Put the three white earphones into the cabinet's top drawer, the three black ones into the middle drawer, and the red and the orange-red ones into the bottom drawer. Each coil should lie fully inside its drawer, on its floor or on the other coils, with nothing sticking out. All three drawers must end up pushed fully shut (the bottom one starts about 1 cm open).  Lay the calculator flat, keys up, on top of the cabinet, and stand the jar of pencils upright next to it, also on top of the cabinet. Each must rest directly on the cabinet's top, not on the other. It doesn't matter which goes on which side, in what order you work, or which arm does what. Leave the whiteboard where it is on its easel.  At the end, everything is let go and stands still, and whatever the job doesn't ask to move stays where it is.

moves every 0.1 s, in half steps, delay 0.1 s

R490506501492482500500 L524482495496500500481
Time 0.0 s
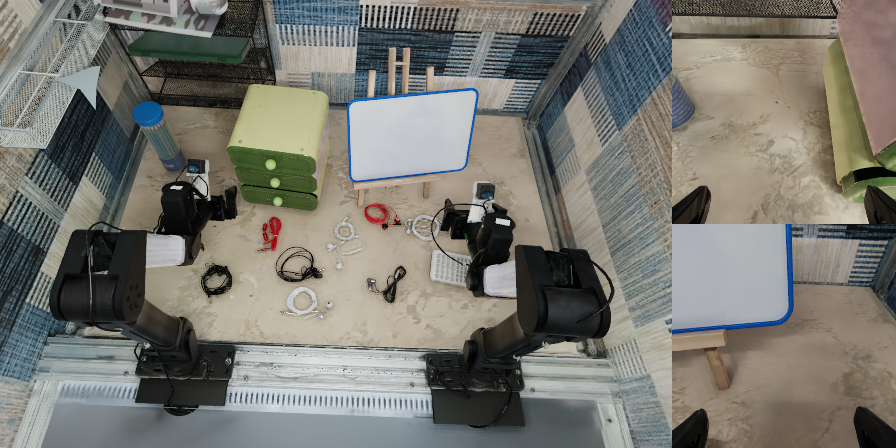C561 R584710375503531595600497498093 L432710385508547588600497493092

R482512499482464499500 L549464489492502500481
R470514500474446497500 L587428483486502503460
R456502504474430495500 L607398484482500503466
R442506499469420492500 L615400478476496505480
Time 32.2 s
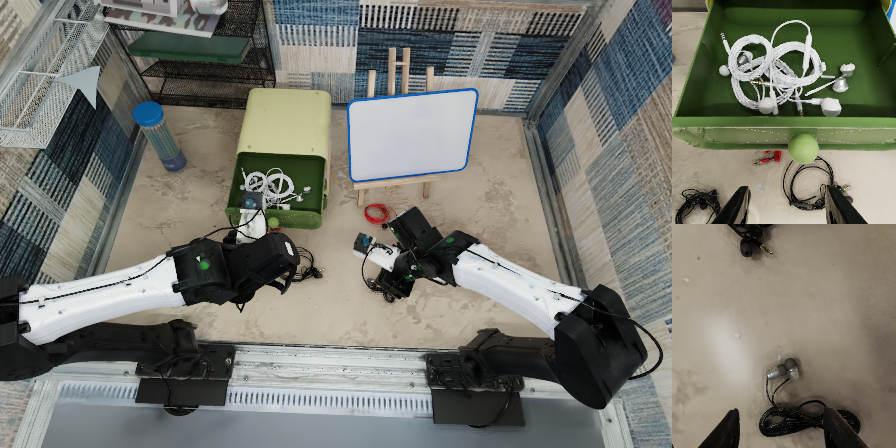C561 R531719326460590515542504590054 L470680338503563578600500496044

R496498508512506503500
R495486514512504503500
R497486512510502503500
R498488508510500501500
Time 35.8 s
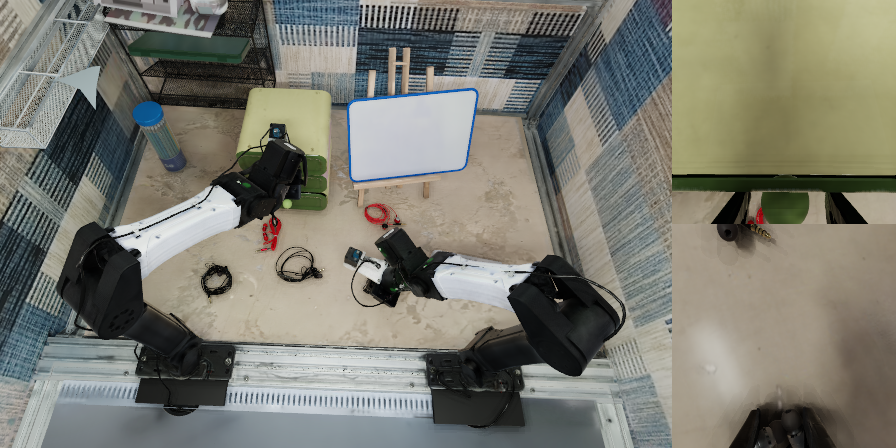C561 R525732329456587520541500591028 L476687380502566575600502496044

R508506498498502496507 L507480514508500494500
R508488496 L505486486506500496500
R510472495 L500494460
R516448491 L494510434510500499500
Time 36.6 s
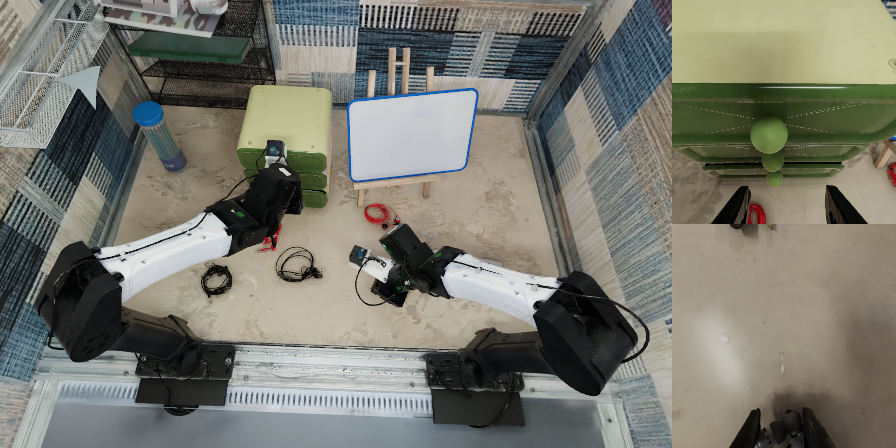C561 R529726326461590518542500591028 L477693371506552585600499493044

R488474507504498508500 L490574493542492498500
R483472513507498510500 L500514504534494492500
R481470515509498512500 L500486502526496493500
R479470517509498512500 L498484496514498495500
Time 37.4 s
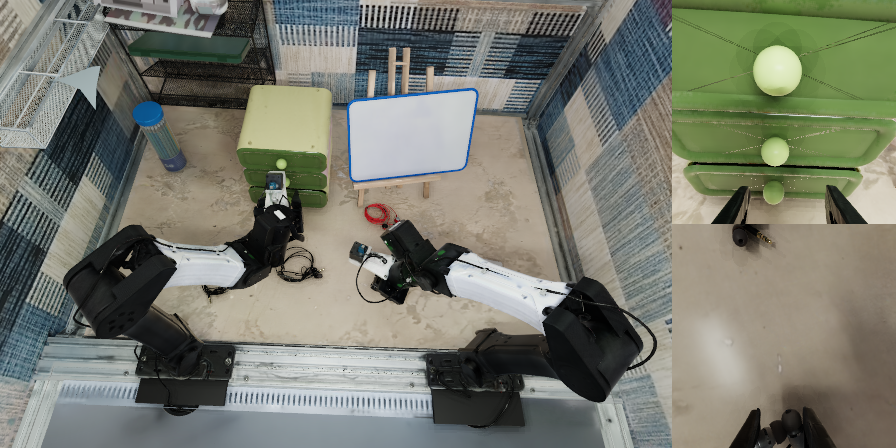C561 R529723327460589519542499591028 L477698373506533594600495496044

R494498502 L489524487492500508500
L493514490494500504500
L498504496
hold
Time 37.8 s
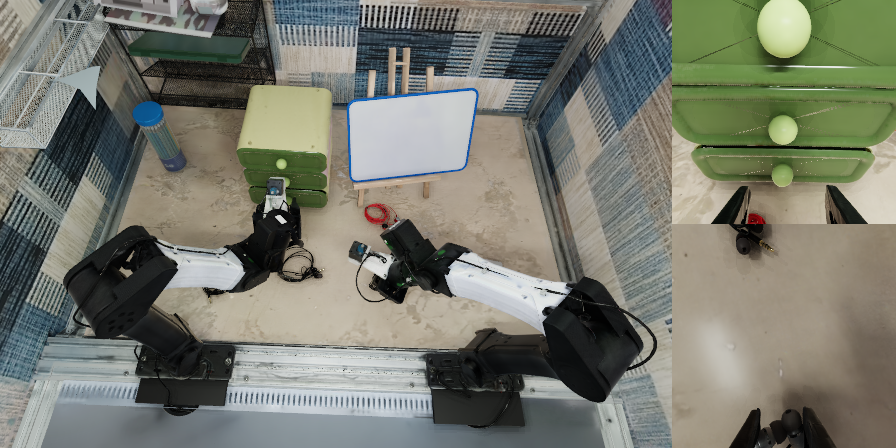C561 R528722327458589520541500591028 L475702371504537593600500496044

L500496500
L502496500
hold
hold
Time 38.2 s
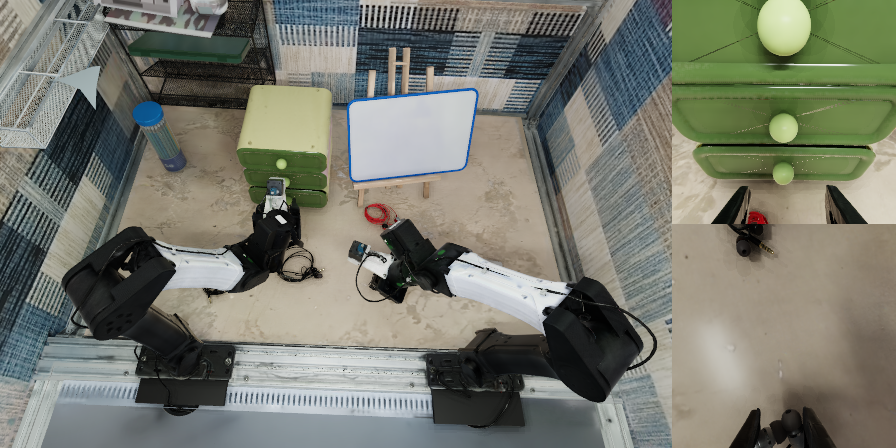C561 R528722327458589520541500591028 L475702371504537593600500496044

hold
L497500522502504498500
L496502542502510500500
L499504558502514500500
L502506566502516500500
L515496559502518500500
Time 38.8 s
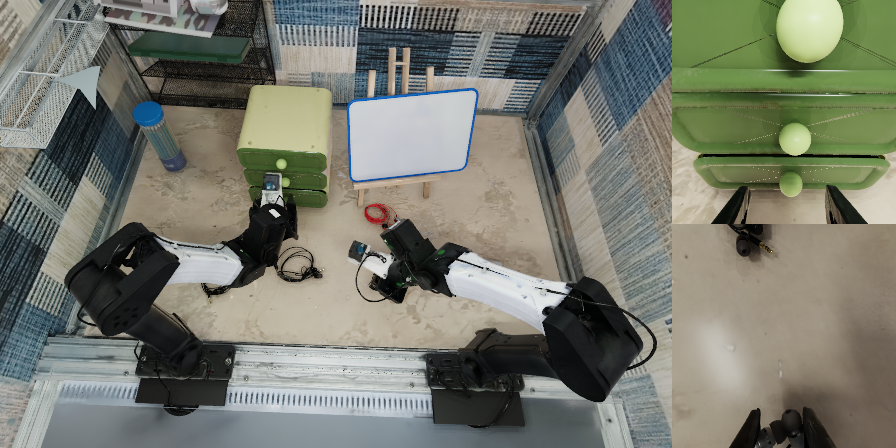C561 R528722327458589519541500591028 L473704376505538592600500494044

L521488553504516498500
L522486537506512498495
L517492525504508500495
L511496515504506500494
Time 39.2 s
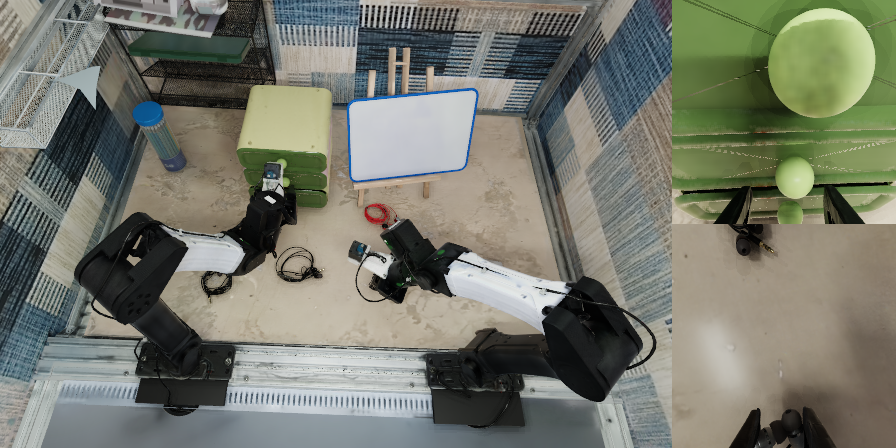C561 R528723327458589519541500591028 L474703381510537592599499490041

L509496514504504500494
L507496514504504500494
L507496514502504500494
L505496512502502500494
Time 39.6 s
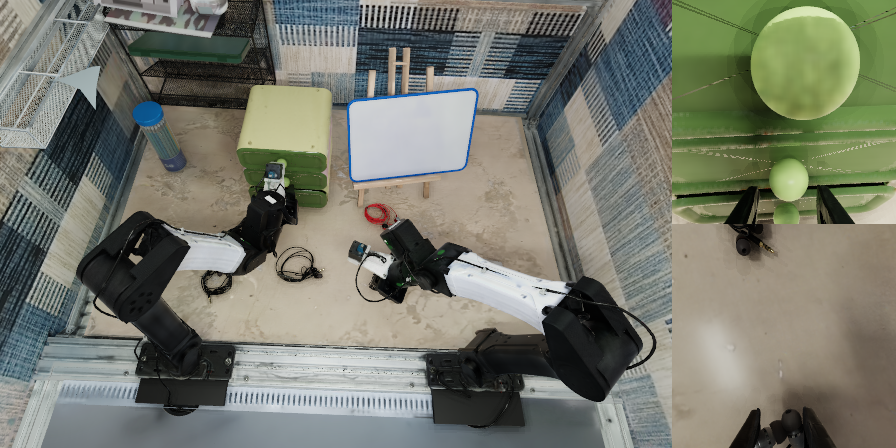C561 R528723327458589519541500591028 L475703381512537592599499488031

L503494510502500500494
L502498504502500500494
L500500502500500500494
L500500500500500500494
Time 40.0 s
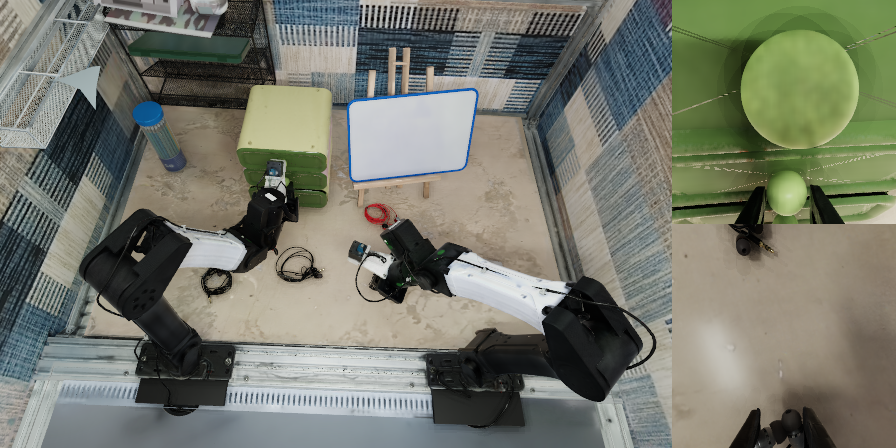C561 R528723327458589519541500591028 L475703383512536593599499488024

L502500500500500500494
L500500500500500500495
L500500500500500500495
L498500500500500500507
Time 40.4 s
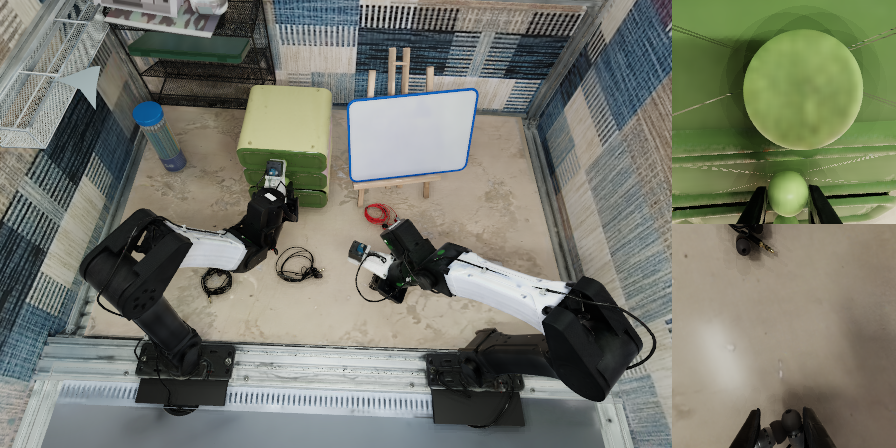C561 R528723327458589519541500591028 L475703383512536593599499488023

L496500500
L492500498
L488500499
L484500499
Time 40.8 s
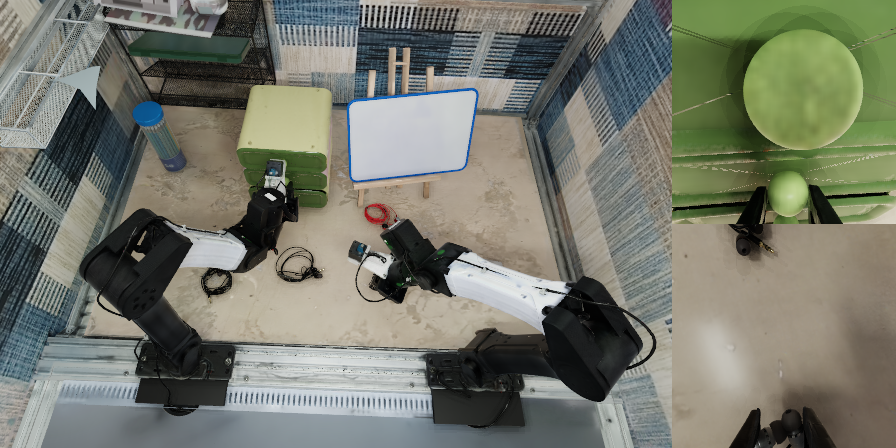C561 R528723327458589519541500591028 L475703383512536593599499488023

L480500499
L478502497
L476502495
R491482515 L477502483
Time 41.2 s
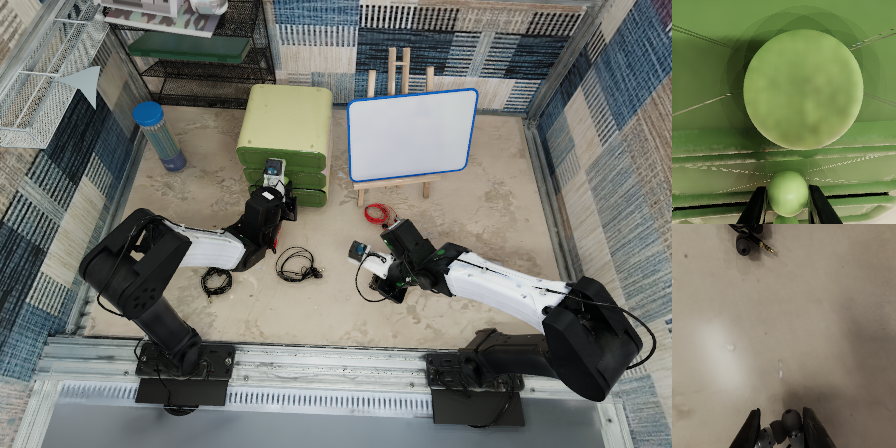C561 R528723327458589519541500591027 L475703383513536592599499486023

R480462529498498502500 L476502471
R459428554498494506500 L477504445
R446408567496490508500 L476504423
R431398566493486512500 L471506405498492500500
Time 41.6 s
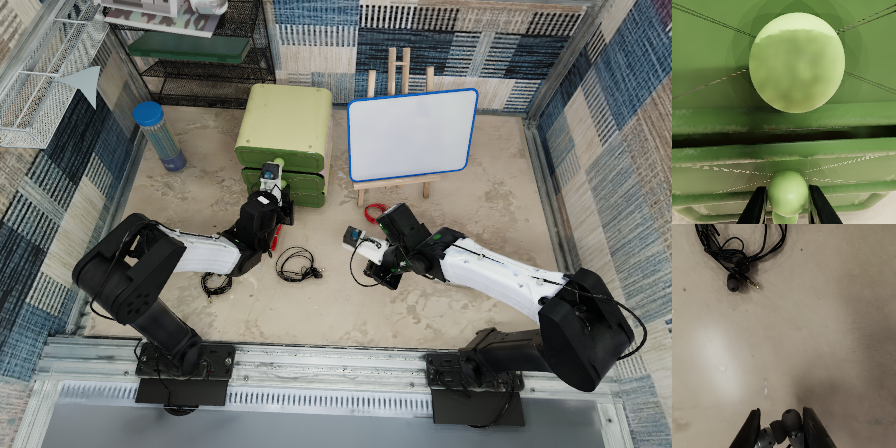C561 R521712337455587521541499591027 L473703378515536592599499484023

R423400558487482515500 L468506398498492500500
R412410543483478521500 L468506398498492500500
R404418535481476525500 L468506398498490500500
R387430524478472531500 L469506406500490500500
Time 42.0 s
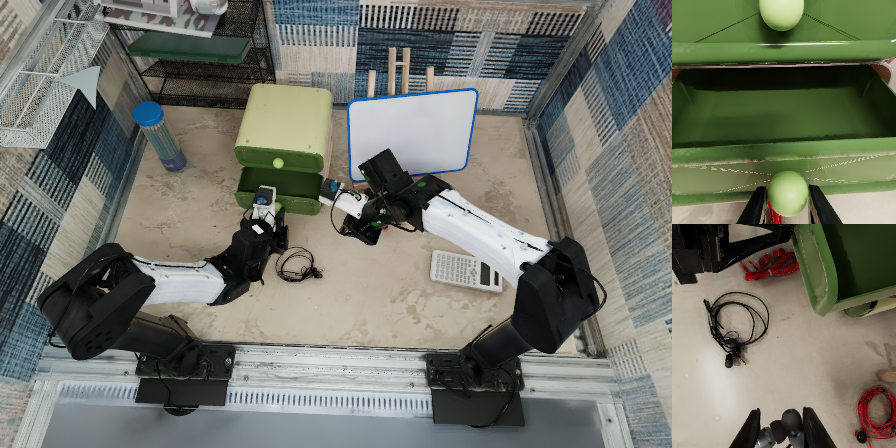C561 R506694352444581517534503594027 L471703361516536592599499484023

R373436519476470537500 L467506412500490500500
R364452511476470541500 L470506430500490500500
R360466502474472543500 L471506444500488500500
R377482491476476537500 L474504467500488500500
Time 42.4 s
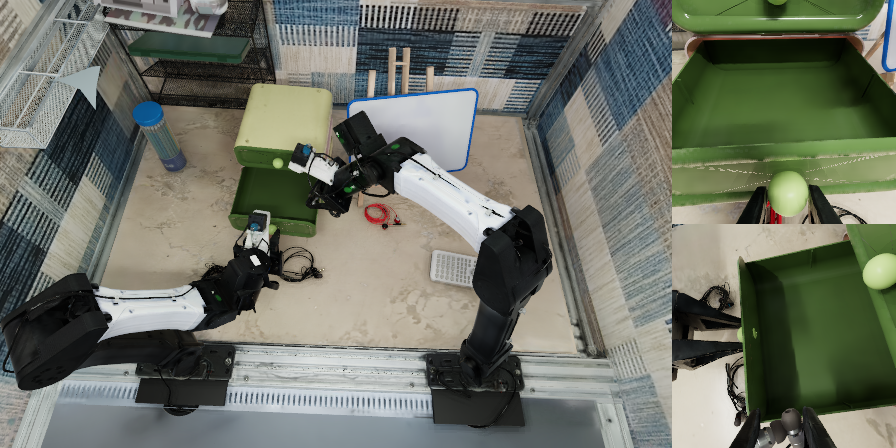C561 R486686360429570504521515597027 L470703349516537592599499483023

R395486492480482533500 L475504483500488500500
R435484490485488523500 L478504493502490500500
R461482490491492517500 L478504495502490500500
R477482487495494512500 L478504497502490500500
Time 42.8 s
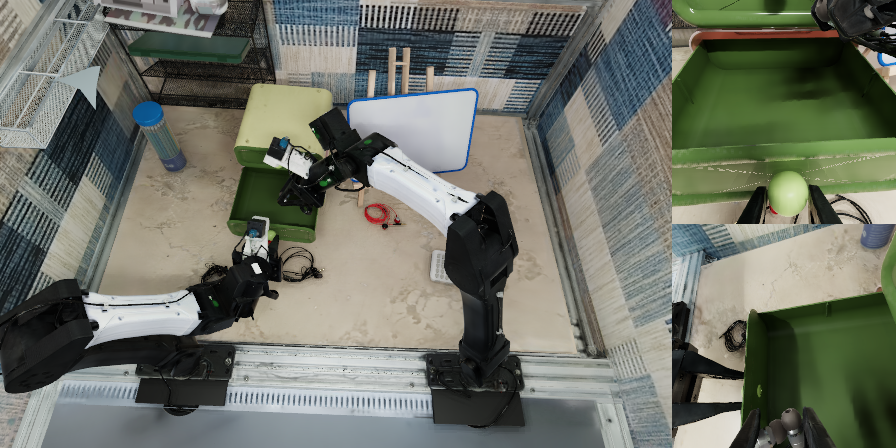C561 R475686360422563495513524596027 L470703347516537592599499483023

R483488487496496508500 L478504497502490500500
R485492487496496506500 L478502497502490500517
R485494487496496506500 L480502499502490500517
R487494489496496504500 L485494477500494502510
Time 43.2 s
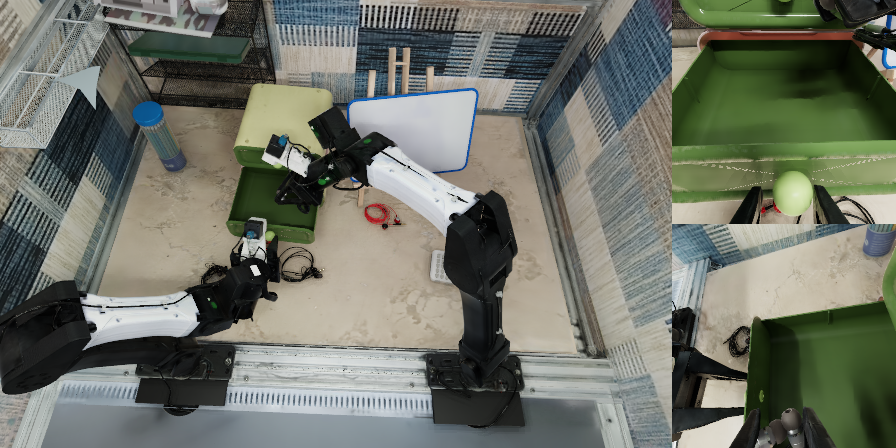C561 R473685359421561494512525596027 L467703347512535593599498488039

R492498492 L491492454
R496500496 L475496437480488505500
L454510434460472510500
L429528442445458513510
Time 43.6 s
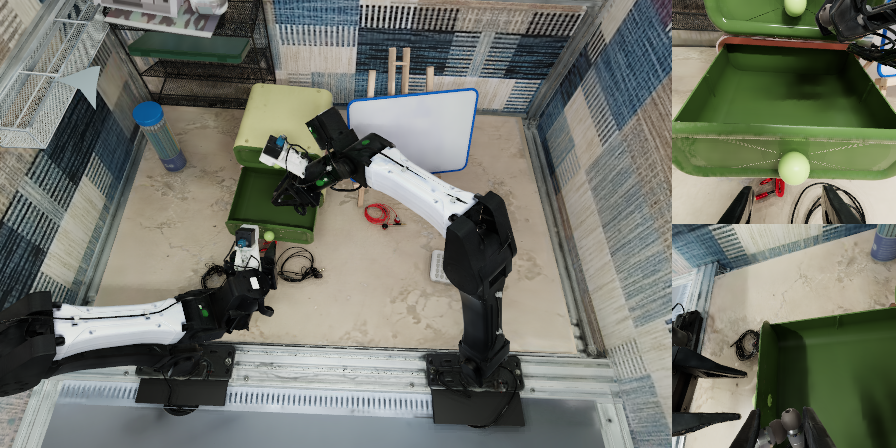C561 R472684358420559492510526596027 L466699340510537592599492492040

L405546443435448514510
L383568444427444512529
L377574443422444506524
L379578443422444496532
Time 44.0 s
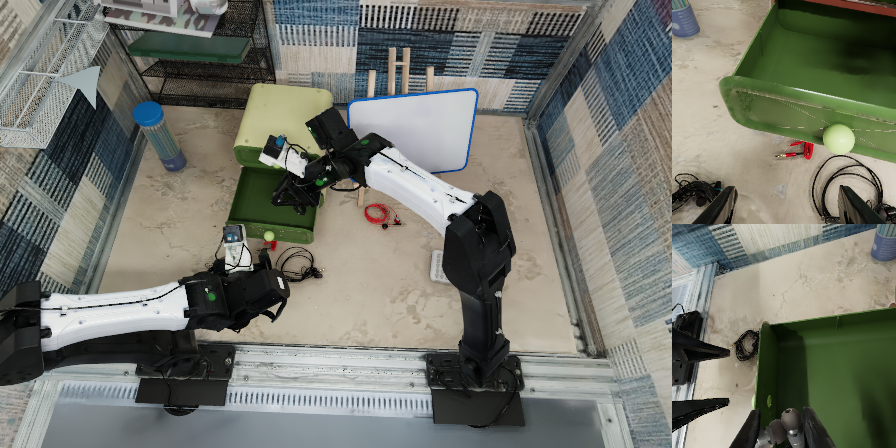C561 R472684358420559492510526596027 L457702336490558581599494516066

L393576440423448486520
L421570440431458480511
L443564441437468477500
L473550449451488485500
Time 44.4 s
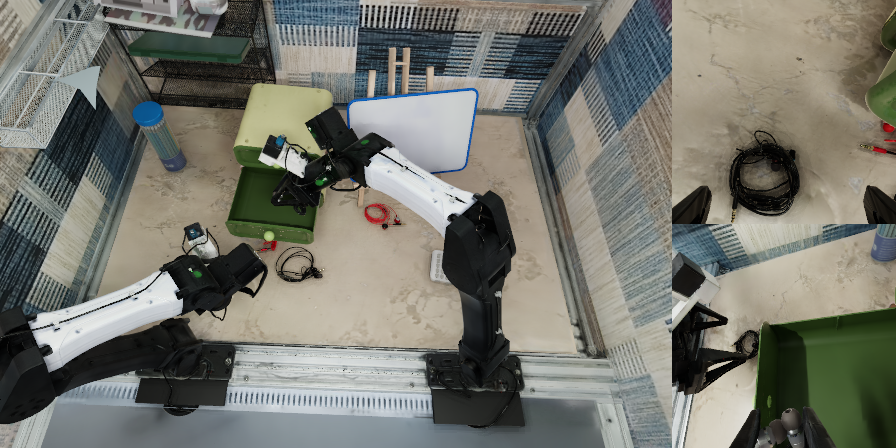C561 R472684358420559492510526596027 L437712332473581552585495552092

L494536458464502492500
L506524466474510495500
L507518474480510497500
L503516476482508499500
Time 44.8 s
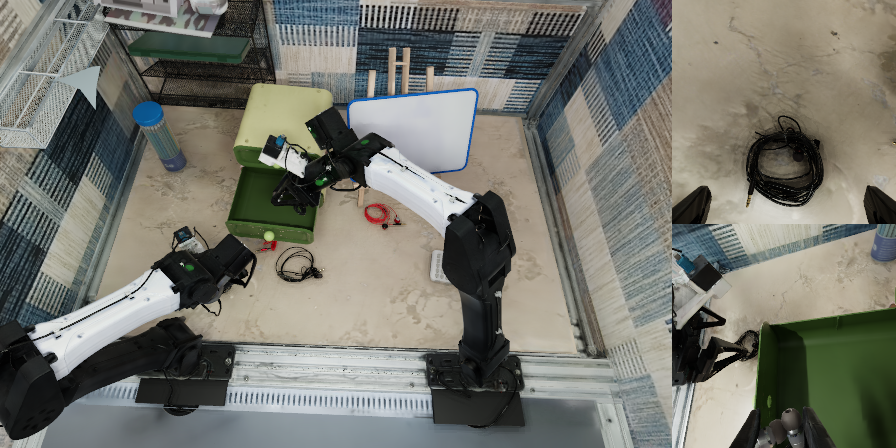C561 R472684358420559492510526596027 L436715329475586544583496555092

L503514476484508501500
L501512480486508501500
L499508486490504503500
L500504492494502502500
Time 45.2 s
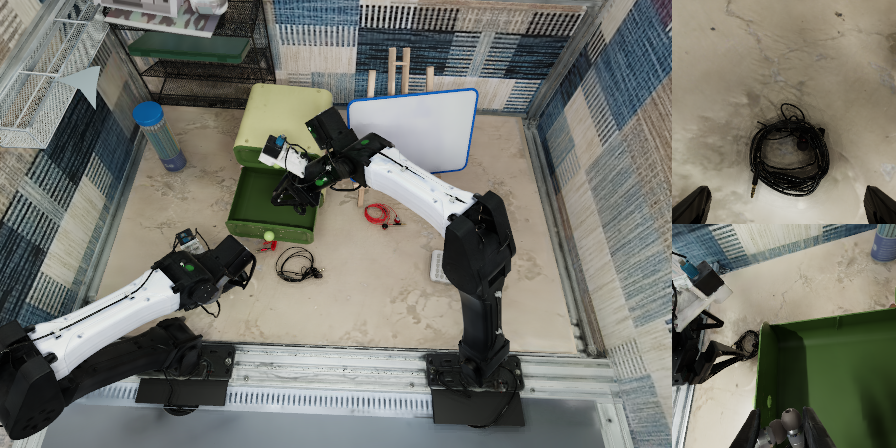C561 R472684358420559492510526596027 L436717327477589540585499552092

hold
hold
hold
L502498504
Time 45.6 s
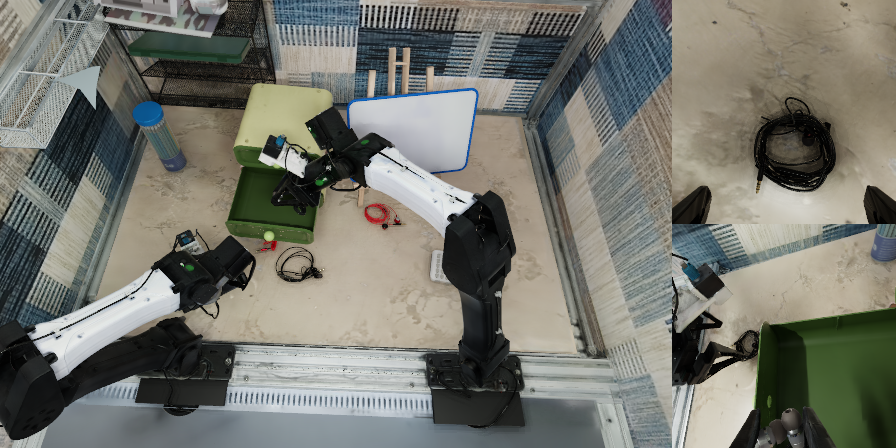C561 R472684358420559492510527596027 L436717326477589539585500552092

L500498504
L500498504
L500498504
L500498504
L500498504
L500498504
L500498504
hold
R496522506502500498500 L499518514494502494500
R491544511502498494500 L495538524485504491500
R485564515502498492500 L495556526481506489500
R481574519504498492500 L505566520481514487500
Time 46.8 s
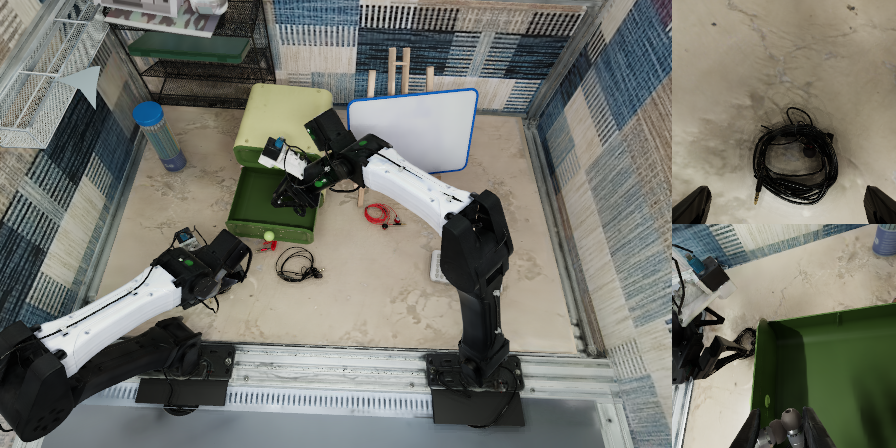C561 R471690359422562491511528595027 L434721329476591533583502555092

R483564521508498494500 L515556513489516489500
R483550521510496495500 L519546511495514488500
R485538521512496497500 L517534509501510490500
R485530519510496499500 L510532503500506494500
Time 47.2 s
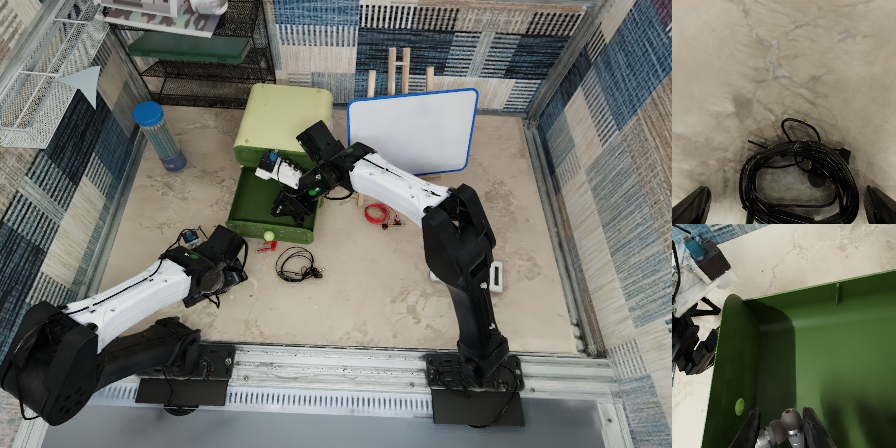C561 R469701361425566489511528595027 L434729329480594529586503550092

R489518515510498501500 L508522504500502494500
R491506511508498502500 L508512504
R494500508508498502521 L504510498498502496495
R496500508506498502521 L502508492498502496495
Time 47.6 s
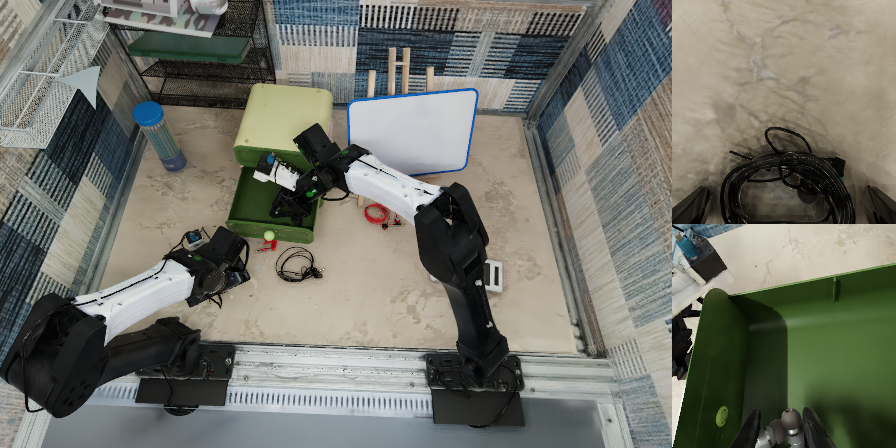C561 R469703362426566490511527596035 L435730331482593531587501550090

R496500506506498502513 L499508490496502498494
R498502506 L499508490496500498494
R510490505504500502507 L499508490496500498494
R524476507502500502507 L499508490496500498494
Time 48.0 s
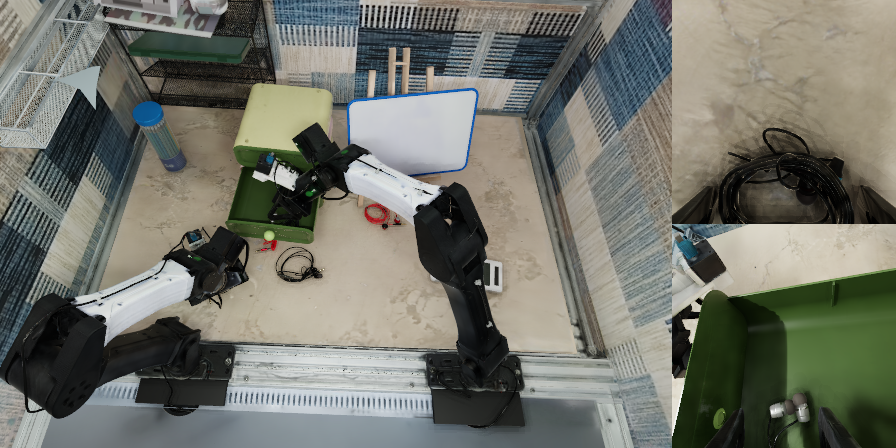C561 R468703362426566491510525596051 L435730331482593531587501549082

R532454500502502504505 L501508490496500498494
R538432494500502506500 L501508490496500498494
R563408475501504512500 L501508490496500498494
R586392457503504518500 L500506492496500498494
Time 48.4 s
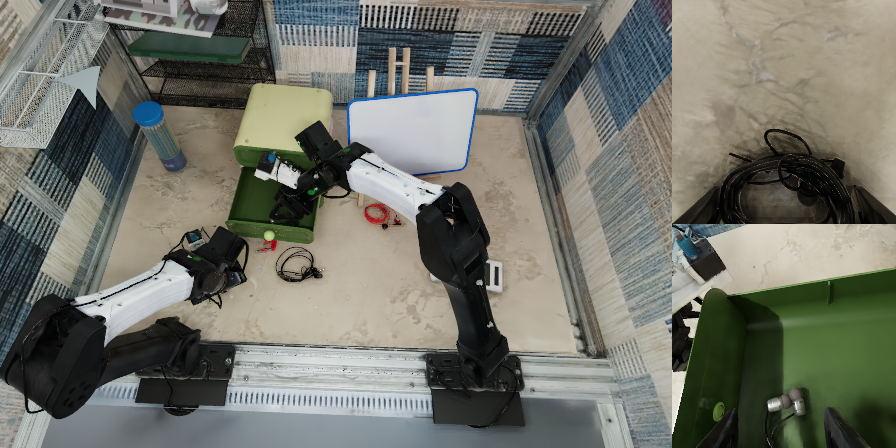C561 R471699362425566492511524597055 L435730331481593531587501549074

R617400442509506518500 L502506492496500498494
R631410441517506515500 L502506492496500498494
R625470433522504505500 L501492490496500498494
R610522428526504495500 L503480490496500498494
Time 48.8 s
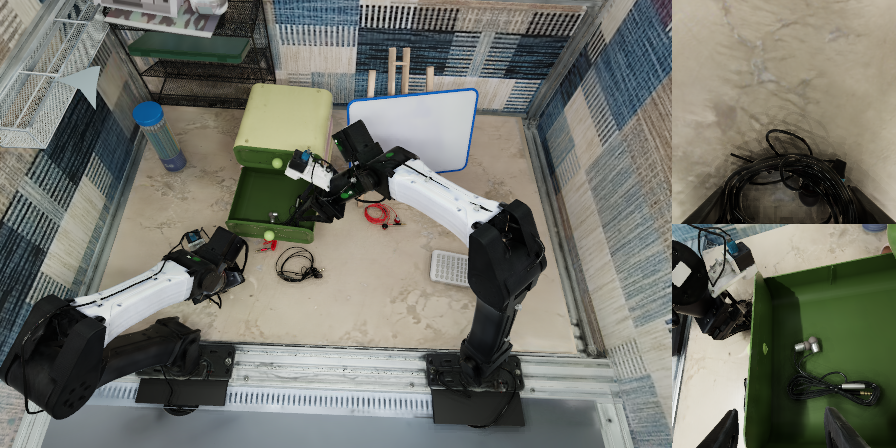C561 R491688354422563499515519597055 L435730331481593531587501549068

R572584426525504483500 L507450486496500496495
R542618432523504475500 L509424483496498498507
R511622443523504473500 L519380487495484490500
R495614454523506473500 L525354485489472483500
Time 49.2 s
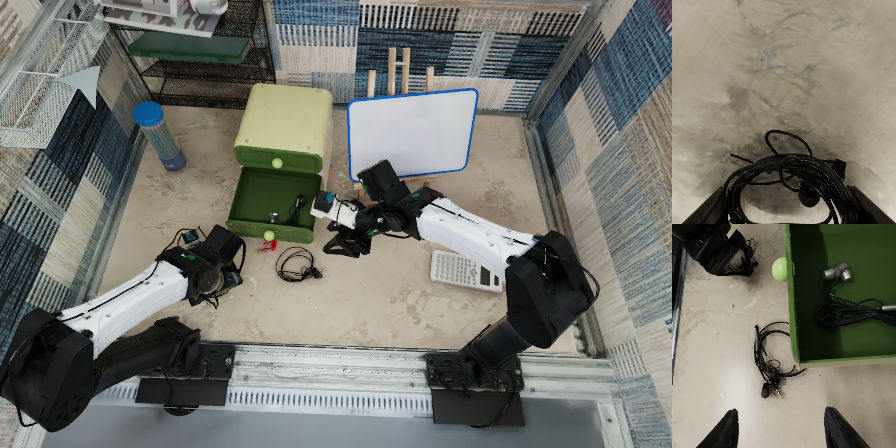C561 R500707339432573502515511598055 L437722329485595528587499550068

R493582474521510479500 L534342490481462477500
R491564488515512481500 L540344492477460477500
R500540504509514487500 L555362511475460477500
R506524508504512494500 L566378526475462479500
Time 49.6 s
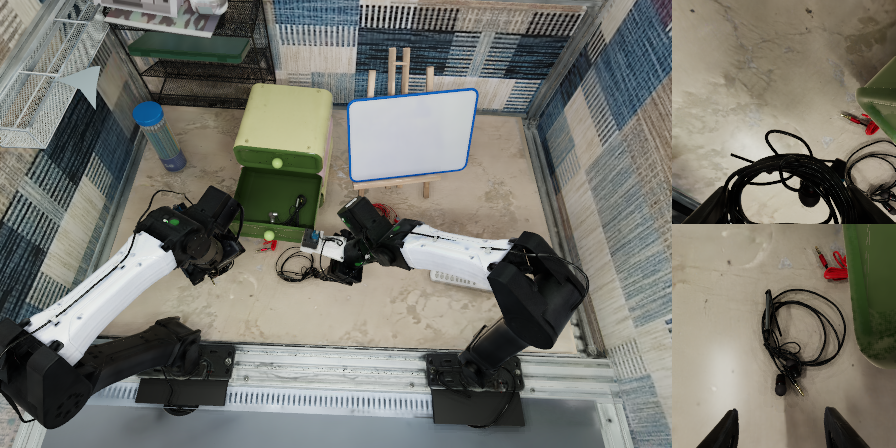C561 R498717334439579508514501599055 L444699333494597523577490563068

R512512505502510498500 L581404550479466481500
R512510501500508498500 L592418567485470481500
R512510497498506498500 L599450583489474485500
R512510495496506498500 L603474593493476488500
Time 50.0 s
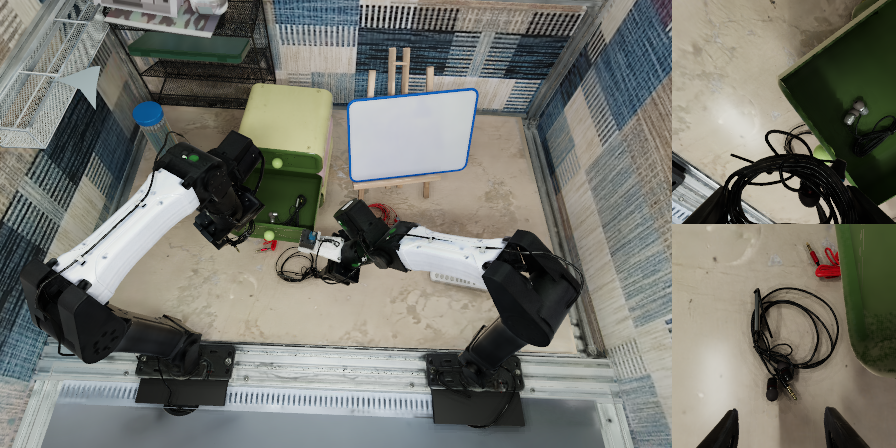C561 R498718335441580512517498599055 L459684346502599512564489576068

R510508493 L599502593498480492500
R508502498 L593518591500484494500
R504498500 L574522574504486494500
R500494502 L559518561506490496500
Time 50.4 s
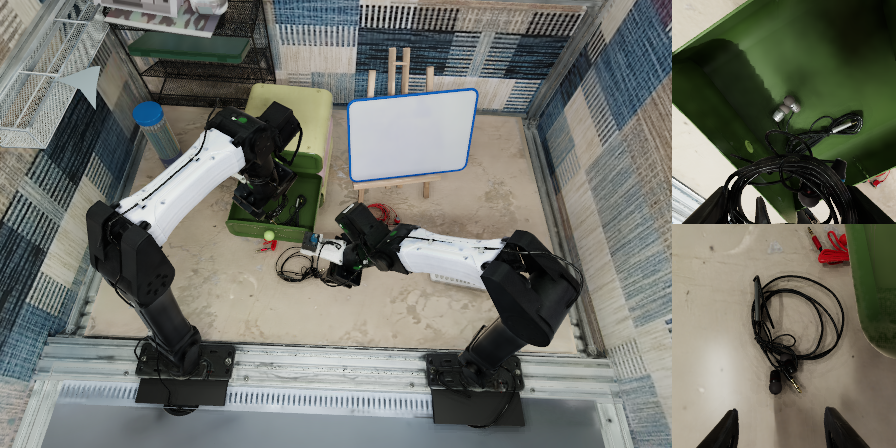C561 R499720334442581511519500598055 L472688359504600508558491581068

R500492502 L538502536508494496500
R500492502 L525490523508496498500
R500494502 L517484511508498498500
R500494502 L513482509508498498500
